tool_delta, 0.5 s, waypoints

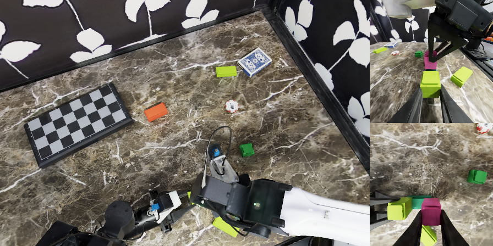R 80 686 118, -14 92 37, 93 0 37, 31. L 2 716 90, 91 16 39, 40 -2 -92, 30. Camera 759, -1 92 39, 100 1 0

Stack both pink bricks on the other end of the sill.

R497500504499499498490 L500500500500500500492
